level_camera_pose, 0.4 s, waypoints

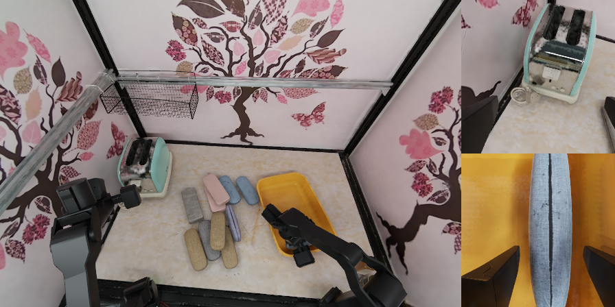R 262 825 246, 44 89 11, 22 1 -98, 52. L -376 568 307, -27 61 75, 94 0 34, 86. Camera 885, 0 77 64, 100 0 0
R565706312544589511522501402052 L406642327473561575594500534086

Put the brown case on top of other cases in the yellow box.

R566706312544589511522501402048 L406642327472561574594500534086
